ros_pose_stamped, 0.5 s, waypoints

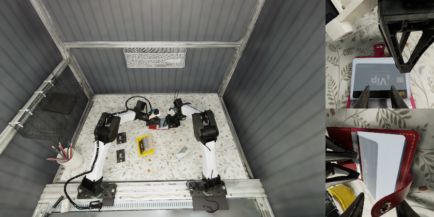R 404 -96 29, -3 57 -82, 2 -82 -57, 43. L 442 -37 29, -3 -87 -50, -100 4 0, 32. Camera -124 -59 886, 63 -1 -78, -2 -100 -1
right_pose: {position: {x: 0.4042, y: -0.0962, z: 0.0288}, orientation: {x: -0.954, y: -0.014, z: 0.012, w: 0.301}}
right_gripper: {position: 0.0430}
left_pose: {position: {x: 0.4418, y: -0.0370, z: 0.0287}, orientation: {x: 0.599, y: -0.625, z: 0.348, w: 0.361}}
left_gripper: {position: 0.0320}

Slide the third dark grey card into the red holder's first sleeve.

right_pose: {position: {x: 0.4011, y: -0.1000, z: 0.0232}, orientation: {x: -0.958, y: -0.013, z: 0.015, w: 0.285}}
right_gripper: {position: 0.0442}
left_pose: {position: {x: 0.4392, y: -0.0432, z: 0.0209}, orientation: {x: 0.606, y: -0.623, z: 0.334, w: 0.365}}
left_gripper: {position: 0.0322}
